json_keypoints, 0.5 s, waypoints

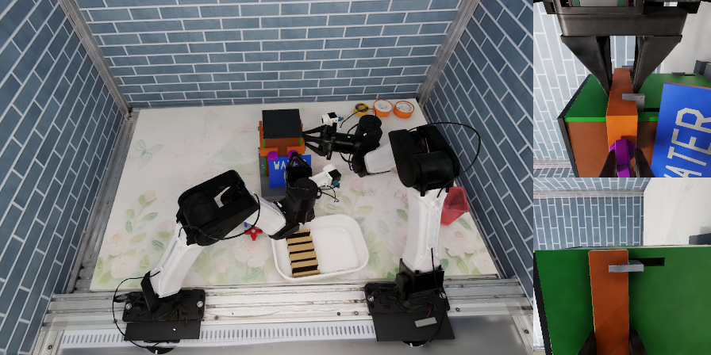R 439 -82 147, 23 97 0, -1 0 -100, 23. L 364 -48 145, 100 2 -1, -1 0 -100, 16. Camera -179 35 836, 57 0 -82, -3 -100 -2
{"right": {"points": [411.2, -198.3, 147.0, 438.9, -81.5, 168.3, 438.3, -81.5, 124.9]}, "left": {"points": [244.5, -50.7, 146.5, 364.2, -47.9, 127.2, 364.7, -47.8, 162.8]}}

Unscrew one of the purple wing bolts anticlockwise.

{"right": {"points": [411.3, -198.3, 147.0, 438.8, -81.5, 156.6, 438.5, -81.5, 136.6]}, "left": {"points": [244.9, -51.3, 147.6, 364.7, -48.6, 136.7, 364.9, -48.5, 156.7]}}
